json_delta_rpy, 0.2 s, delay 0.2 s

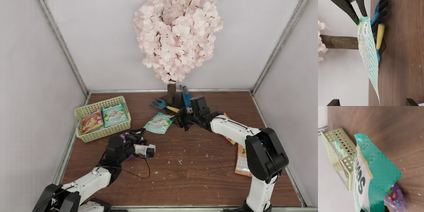R 419 1 136, 36 72 -60, -50 -39 -77, 14. L 322 141 147, 77 -57 -28, -36 -3 -93, 65. Camera -112 52 882, 64 2 -76, 0 -100 -2

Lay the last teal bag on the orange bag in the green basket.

{"right": {"position": {"x": 0.1, "y": 0.3, "z": -0.3}, "grip": 0.00}, "left": {"position": {"x": -0.5, "y": -0.9, "z": 0.1}, "rotation": {"roll": 0.1, "pitch": -0.1, "yaw": -0.3}, "grip": 0.71}}
